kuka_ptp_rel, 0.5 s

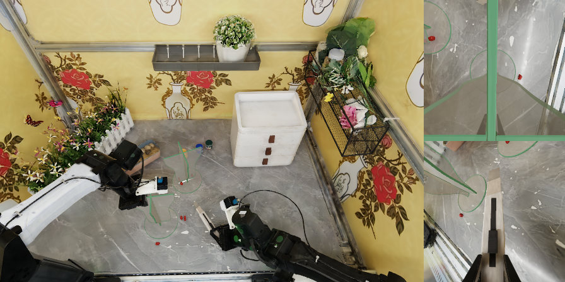R joints 50 43 16 -14 -8 39, 148 -96 96, 38 65 -65, 38 -76 -53, 25. L joints -30 83 69 -67 15 53, 223 133 161, 1 -30 -95, -99 -12 3, 5. Camera -138 -71 894, 64 -2 -76, -2 -100 1

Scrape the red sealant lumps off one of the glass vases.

R: PTP_REL {A1 -22.45, A2 15.82, A3 6.65, A4 -0.72, A5 -18.97, A6 -15.90}
R: GRIP(0.0)
L: PTP_REL {A1 -1.15, A2 -3.76, A3 -3.67, A4 2.05, A5 -2.14, A6 -9.67}
L: GRIP(0.0)
